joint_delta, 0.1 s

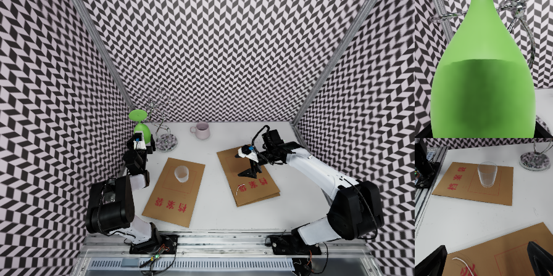R joints 16 91 69 -44 -55 -62, 293 -76 176, -1 84 -54, 100 0 -3, 93. L joints 16 94 34 64 7 11, 444 408 206, 99 15 6, 15 -97 -19, 81. Camera -42 66 798, 63 1 -78, 0 -100 -1

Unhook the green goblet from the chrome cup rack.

R500500500500500500501 L489522528483486495489
